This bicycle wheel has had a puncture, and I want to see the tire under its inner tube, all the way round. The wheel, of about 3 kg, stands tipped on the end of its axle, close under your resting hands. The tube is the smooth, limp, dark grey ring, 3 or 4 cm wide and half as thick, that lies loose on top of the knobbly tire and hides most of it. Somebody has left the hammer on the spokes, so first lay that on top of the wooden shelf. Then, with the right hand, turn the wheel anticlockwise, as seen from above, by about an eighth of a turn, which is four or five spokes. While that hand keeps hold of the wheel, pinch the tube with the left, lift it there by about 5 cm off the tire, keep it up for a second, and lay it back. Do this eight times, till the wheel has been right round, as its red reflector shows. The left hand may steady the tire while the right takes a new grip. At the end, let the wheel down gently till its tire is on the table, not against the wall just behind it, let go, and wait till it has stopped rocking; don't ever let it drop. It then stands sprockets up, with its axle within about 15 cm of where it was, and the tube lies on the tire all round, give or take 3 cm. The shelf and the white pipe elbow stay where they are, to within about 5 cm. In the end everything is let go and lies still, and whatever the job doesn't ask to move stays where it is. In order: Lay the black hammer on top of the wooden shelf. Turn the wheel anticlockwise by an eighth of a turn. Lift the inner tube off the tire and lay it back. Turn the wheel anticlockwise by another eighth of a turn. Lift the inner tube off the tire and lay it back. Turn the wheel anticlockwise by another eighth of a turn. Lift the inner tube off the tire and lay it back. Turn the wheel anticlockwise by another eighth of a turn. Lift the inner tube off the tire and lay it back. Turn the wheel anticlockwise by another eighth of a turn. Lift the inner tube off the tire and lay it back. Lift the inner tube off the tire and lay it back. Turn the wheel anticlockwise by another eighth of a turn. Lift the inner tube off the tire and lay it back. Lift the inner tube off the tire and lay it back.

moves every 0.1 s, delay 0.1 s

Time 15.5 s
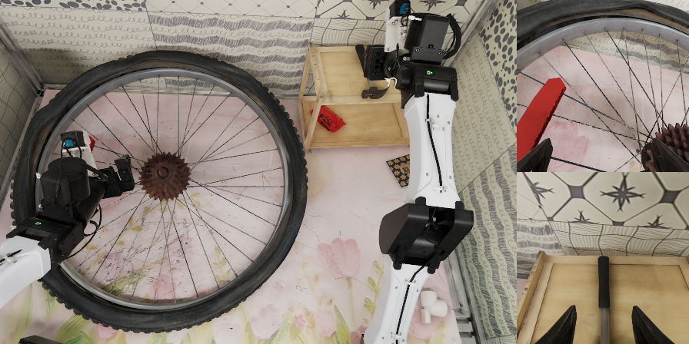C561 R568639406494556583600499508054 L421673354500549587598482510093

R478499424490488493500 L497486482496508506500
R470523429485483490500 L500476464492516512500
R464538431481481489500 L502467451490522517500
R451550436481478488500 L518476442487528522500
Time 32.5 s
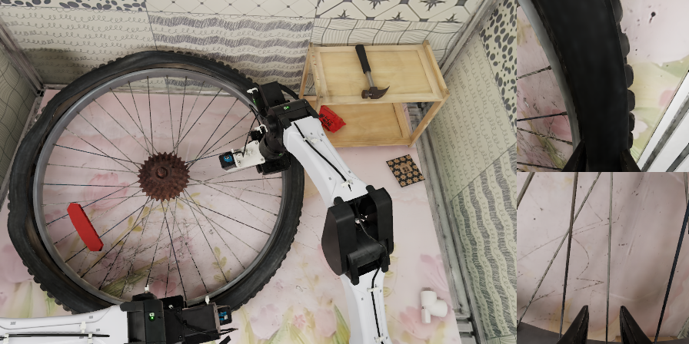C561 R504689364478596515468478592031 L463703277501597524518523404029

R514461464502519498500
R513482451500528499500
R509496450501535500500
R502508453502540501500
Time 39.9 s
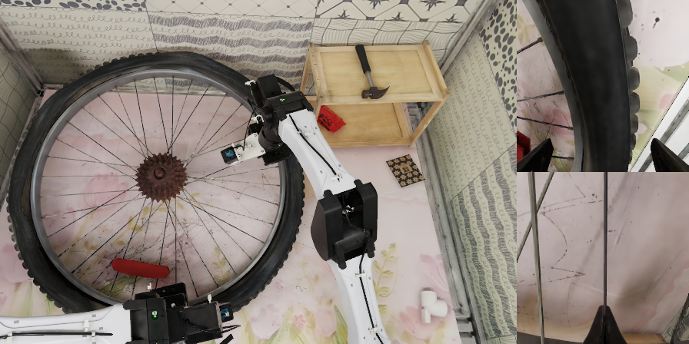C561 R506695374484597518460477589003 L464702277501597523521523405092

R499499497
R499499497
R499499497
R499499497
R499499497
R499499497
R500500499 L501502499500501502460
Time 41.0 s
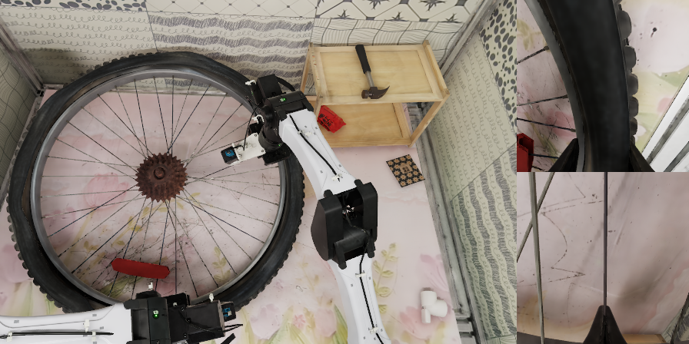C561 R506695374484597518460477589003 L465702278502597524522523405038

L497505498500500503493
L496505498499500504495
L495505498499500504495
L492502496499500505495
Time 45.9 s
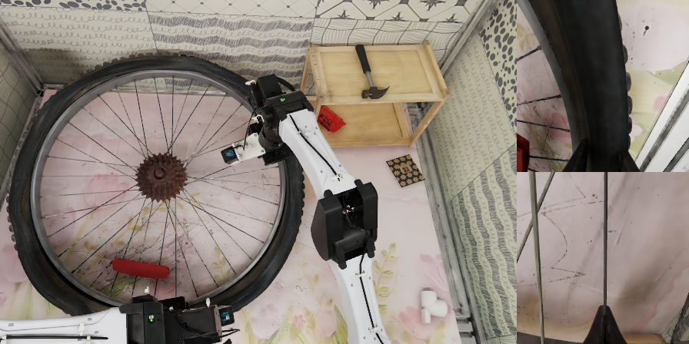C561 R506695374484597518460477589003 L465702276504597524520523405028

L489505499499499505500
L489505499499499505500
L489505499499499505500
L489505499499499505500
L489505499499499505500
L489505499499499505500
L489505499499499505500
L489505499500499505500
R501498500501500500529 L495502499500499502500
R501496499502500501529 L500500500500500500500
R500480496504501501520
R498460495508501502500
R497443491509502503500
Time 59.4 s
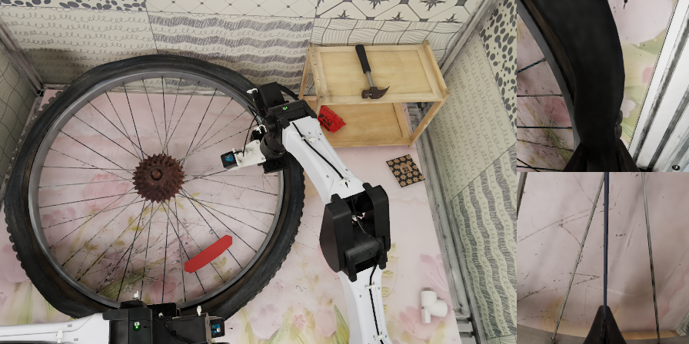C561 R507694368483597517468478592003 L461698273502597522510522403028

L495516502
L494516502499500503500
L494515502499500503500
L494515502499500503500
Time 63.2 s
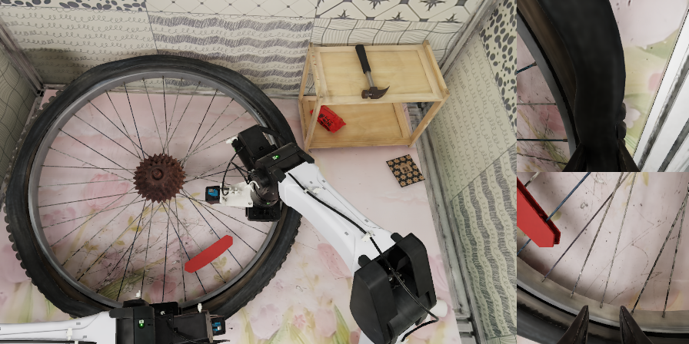C561 R502686332487598514502486599031 L461702274502597522511522403028

R491500488508531512500
R494499497508525511500
R496490507508517510500
R496482510508511509500
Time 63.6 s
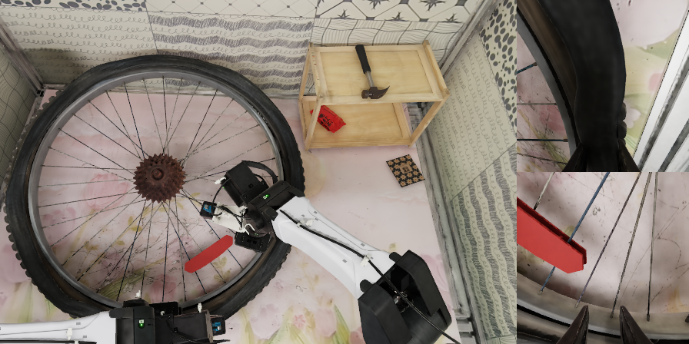C561 R500694323488598518528486595031 L461702274502597523511522403028

R496477511507507508500
R497477508507505507500
R498478506506504506500
R499478506506503506500
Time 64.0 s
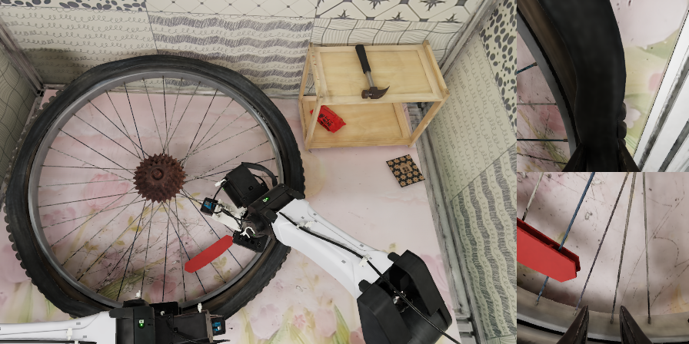C561 R499694324486597521533484593031 L461702274502597523511522403028

R499481505505502505500
R500489503503501503500
R501497502
hold
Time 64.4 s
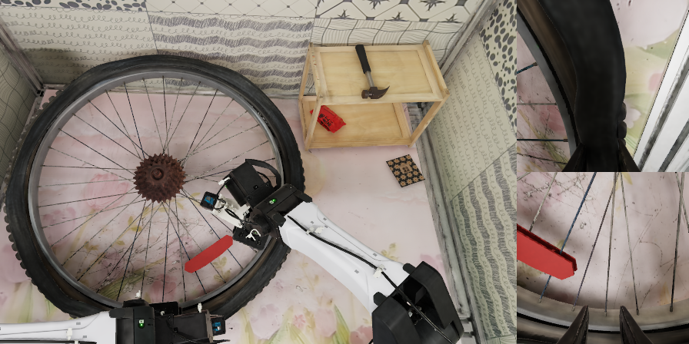C561 R498689325482595527536481591031 L461702274502597523511522403028

hold
R503513501
R506525502500500501500
R509535504
R508537507
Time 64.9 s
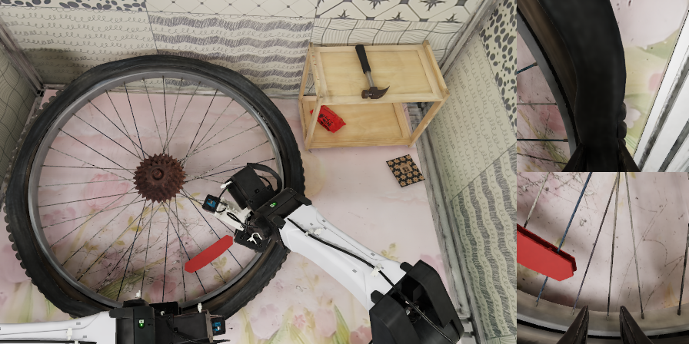C561 R500693325483595526536481591031 L461702274502597523511522403028

R502529510
R498527509501498502500
R497519507
R498513504
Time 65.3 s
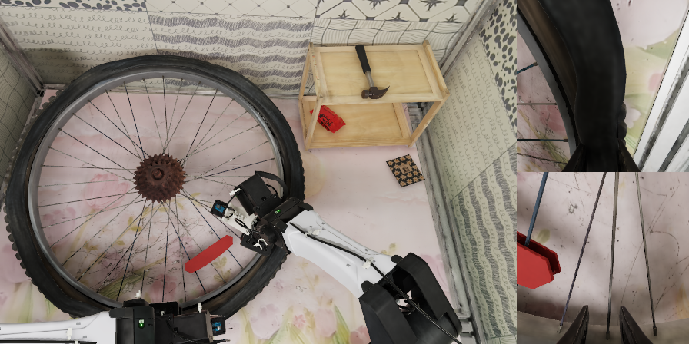C561 R502701326483594528538480590031 L461702274502597523511522403028

R498508502
R499508500498498500500
R500509498497498500500
R500509498497498500500
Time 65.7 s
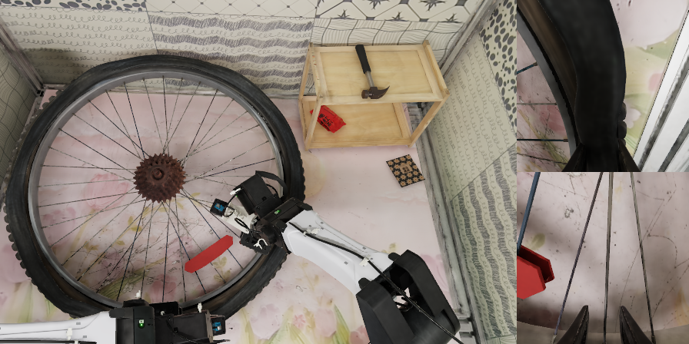C561 R502702327482594529538479590031 L461702274502597523511522403028

R500509498497498499500
R500506498
R500503499
hold
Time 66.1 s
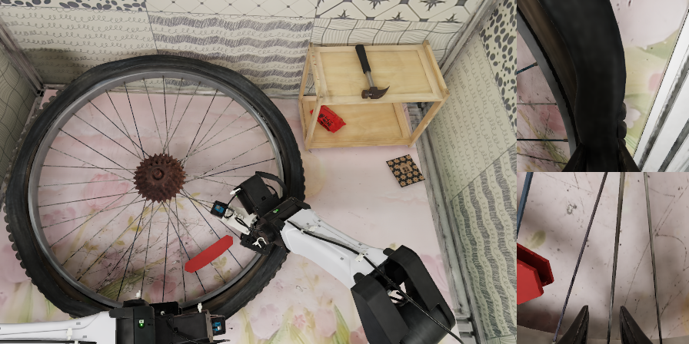C561 R502704327482595527536481591031 L461702274502597523511522403028

hold
hold
R501499500500500500468 L500499499500500500540
R501499500500500500468 L500498499500500500540
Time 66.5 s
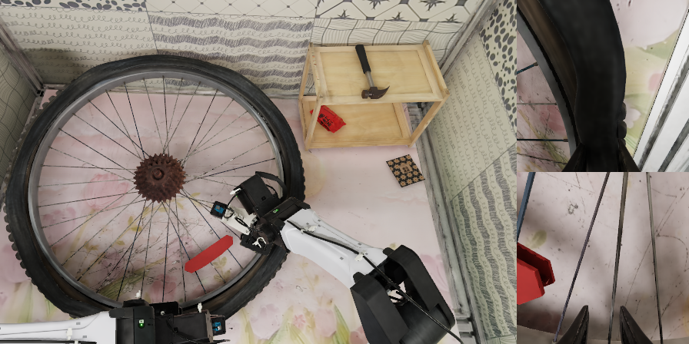C561 R502704327481595526536481592021 L461702274502597523511522403036

R500499500500500500489 L500497499500500500540
R500500497 L501495499500500500527
R503498504500494498500 L500495498500500500518
R506496512501491497500 L499496498500500500506
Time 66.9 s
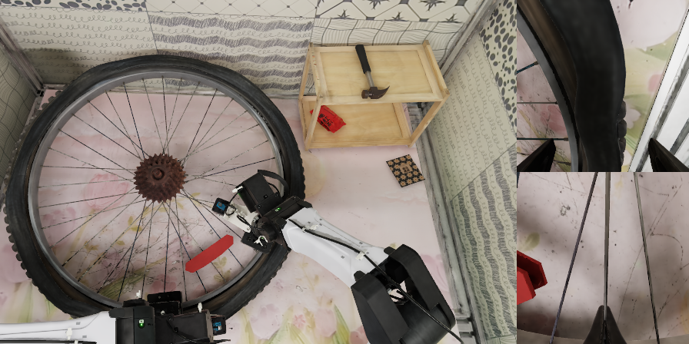C561 R502704328481594528538481590002 L461702274503597523511522403090

R509492527501483495498 L498498498
R511490539502476494498 L498499499500499500500
R511488547502471492498 L499500500500497500500
R509487551503469492498 L499501501500495500500
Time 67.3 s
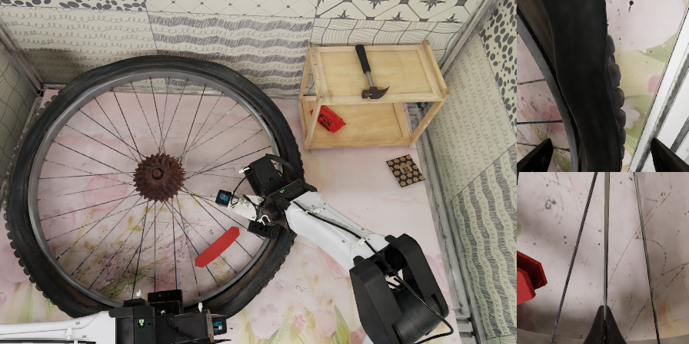C561 R505702336481595524525481595002 L461701274503597523511522403092

R504486552503469492498 L500502502500494500500
R500486552503469492498 L501503503501493500500
R495487550503469492498 L502503503501494500500
R491487549502470493498 L502502503501494499500
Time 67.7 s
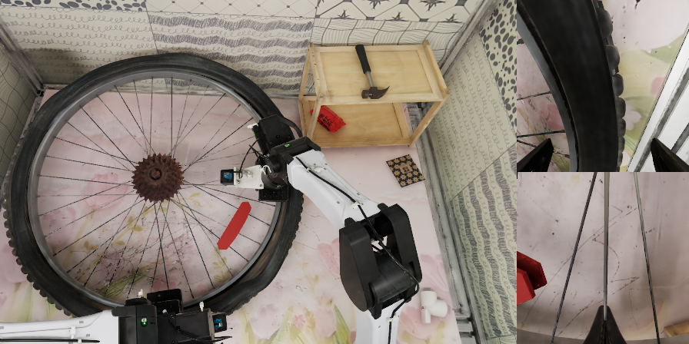C561 R507697355482596521494477597002 L461702275501597522515522404092

R490490540501474493498 L502500503501495499500
R489492533500477494498 L502499503501496499500
R492496520501484497498 L501499502501497499500
R495499511502488498498 L501499502501497499500
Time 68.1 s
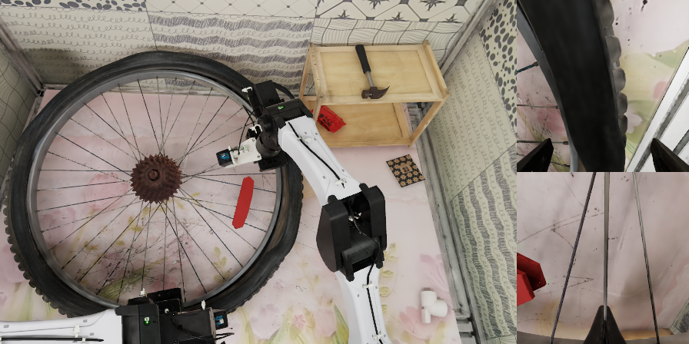C561 R504693370483596520467475591002 L462703275501597522518522404092

R498502502500493499498
R497501501500494500498
R498501501500495500498
R498502500500495500498
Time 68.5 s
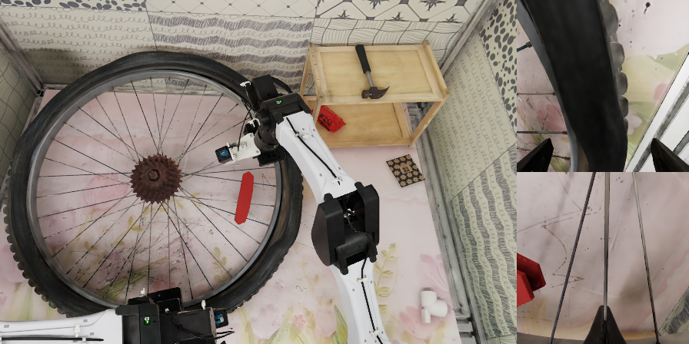C561 R503692372483596521463474589002 L462703275501597522520522404092

R498502500500495500498
R498502500500495500498
R498501500500495500498
R498501499500496499498
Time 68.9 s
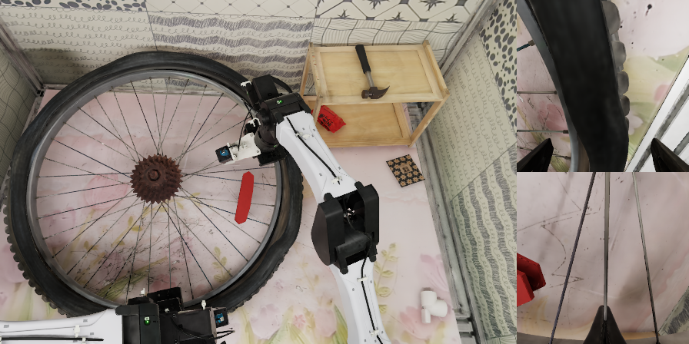C561 R503693373482596520463474589002 L462703275502597523521522405092

R499500498500497499498
R501500498
R501500498
R501499498
R501500498
R501500499 L500501499499503501460
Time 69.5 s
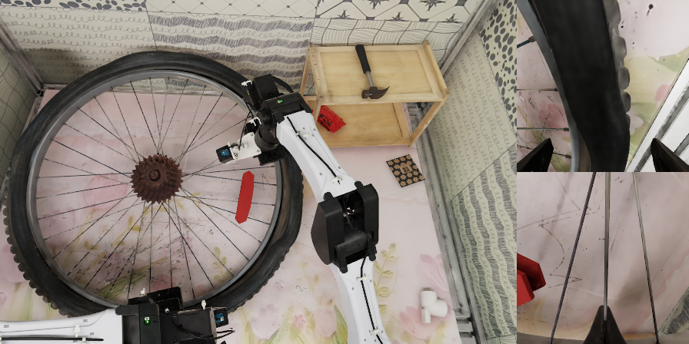C561 R503693373482596520462474589002 L462703275501597523521522405092

R500500500500500500498 L500501498498505502460
L500501498499504501460
L499501498499503501469
L498501498499502501479
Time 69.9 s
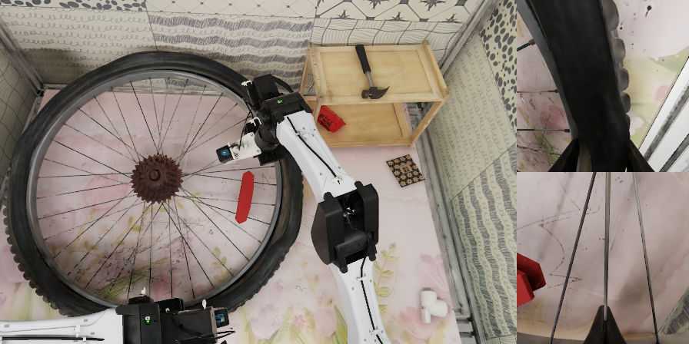C561 R503693373482596520462474589002 L462703276502597523519523405037

L499501497498502501493
L497502497498502501495
L496502497498502502495
L493498495498501503500
L490494493498501504506
L487486491498500505500
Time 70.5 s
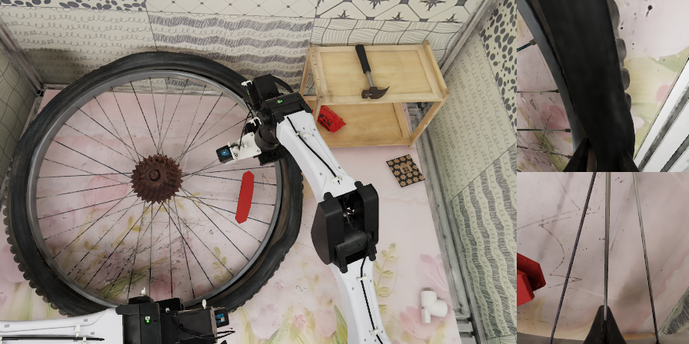C561 R503693373482596520462474589002 L462702276501597524519523405027

L485480490498500505500
L487474490498500504500
L490471490499499502500
L497474493500499498500
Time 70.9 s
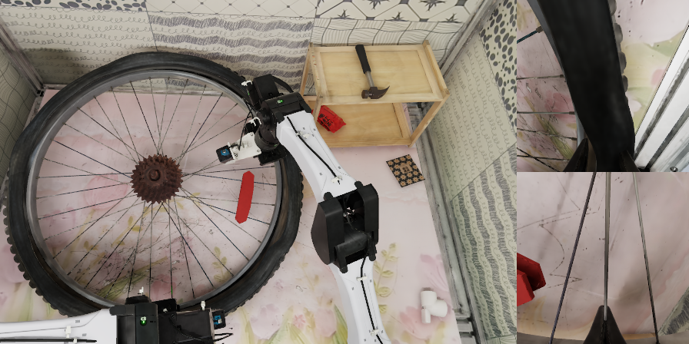C561 R503693373482596520462474589002 L460697274498597522517522404027

L503478495500500496500
L503486497500500496500
L503491497500500497500
L502494497
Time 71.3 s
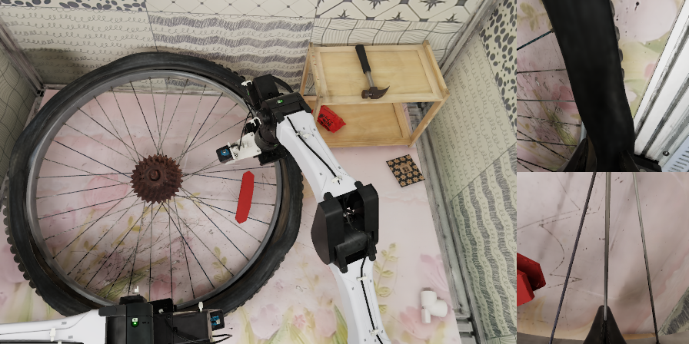C561 R503693373482596520462474589002 L460692273499598522518522404027

L502494497
L502494497
L502495497
L502495498
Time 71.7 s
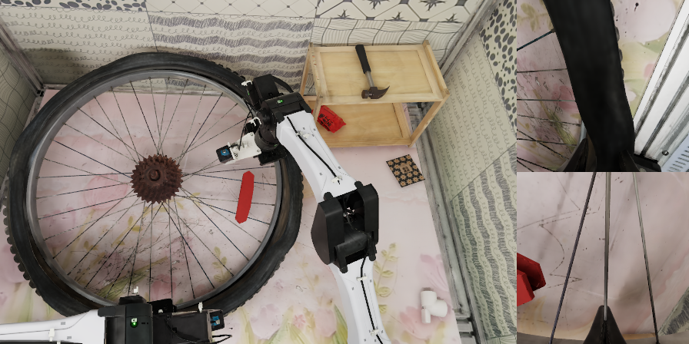C561 R503693373482596520462474589002 L460691273499598522518522404027

L502497499
L502499499
hold
hold
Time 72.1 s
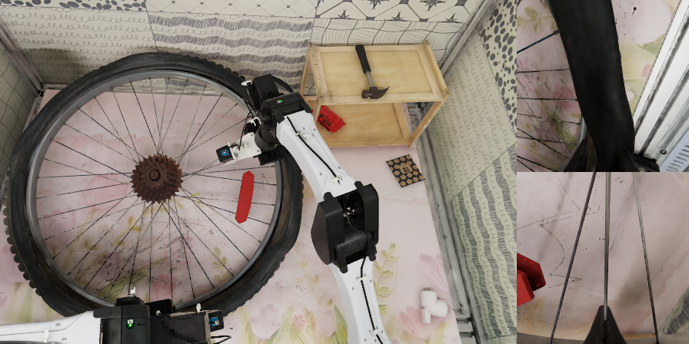C561 R503693373482596520462474589002 L460690273500597522518522404027

hold
L500506501
L500512501
L498521501
L496529502
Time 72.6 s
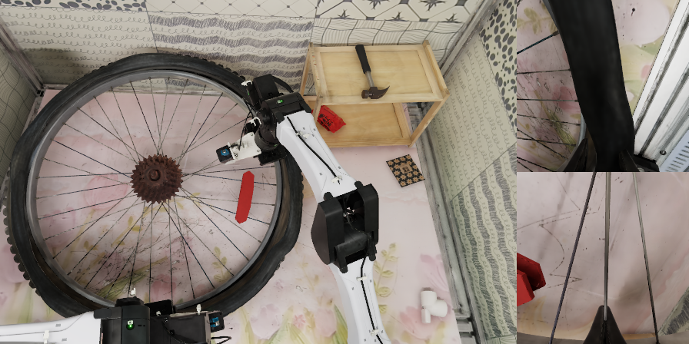C561 R503693373482596520462474589002 L460691273501597522518522404027

L495529502
L497526502
L497521503
L496519503
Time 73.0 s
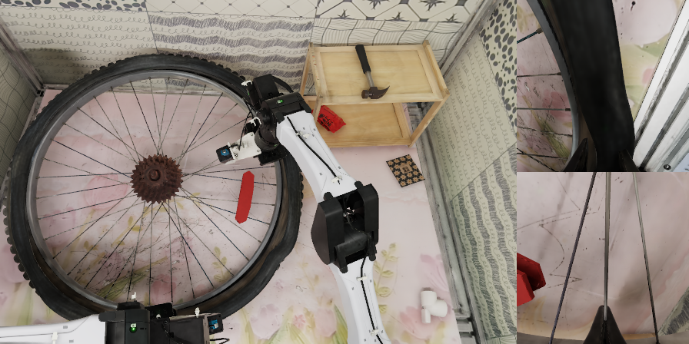C561 R503693373482596520462474589002 L460697272502597522519522404027

L495517503
L494517503500500503500
L493516502499500504500
L493516502499500504500
